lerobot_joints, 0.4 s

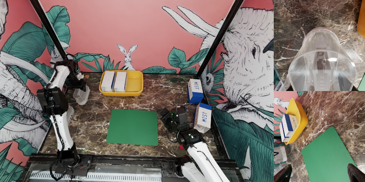R joints 21 44 36 -33 -3 63, 245 -198 180, 68 32 -66, -37 -62 -69, 94. L joints 12 129 123 -82 3 9, 436 382 128, 4 -5 -100, 4 -100 5, 61. Camera -106 -73 878, 60 5 -80, 8 -100 0
{"right_j1.pos": 21.0, "right_j2.pos": 44.2, "right_j3.pos": 36.0, "right_j4.pos": -32.9, "right_j5.pos": -3.3, "right_j6.pos": 63.1, "right_grip.pos": 99, "left_j1.pos": 12.0, "left_j2.pos": 128.5, "left_j3.pos": 122.6, "left_j4.pos": -82.0, "left_j5.pos": 3.0, "left_j6.pos": 8.9, "left_grip.pos": 65}

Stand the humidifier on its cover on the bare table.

{"right_j1.pos": 2.7, "right_j2.pos": 49.9, "right_j3.pos": 41.9, "right_j4.pos": -45.2, "right_j5.pos": -14.1, "right_j6.pos": 38.1, "right_grip.pos": 100, "left_j1.pos": 11.2, "left_j2.pos": 131.1, "left_j3.pos": 120.0, "left_j4.pos": -77.9, "left_j5.pos": 0.0, "left_j6.pos": 7.3, "left_grip.pos": 22}
